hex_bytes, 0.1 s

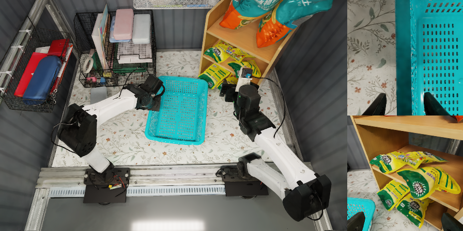R 247 681 508, 6 27 96, 100 3 -7, 90. L -117 840 500, 6 91 41, 99 0 -14, 44. Camera 936, -2 89 46, 100 2 0

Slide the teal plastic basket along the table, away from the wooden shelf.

800800800800800800000800800800800800800A0F
